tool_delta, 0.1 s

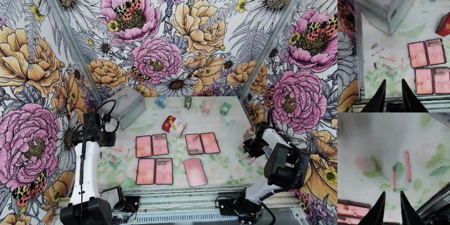R 486 833 385, 1 100 0, 40 -1 -92, 29. L -284 680 388, 1 88 47, 100 1 -3, 30. Camera 885, 2 76 64, 100 -2 0

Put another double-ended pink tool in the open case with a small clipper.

R501501503500499499501 L500500500500500500499
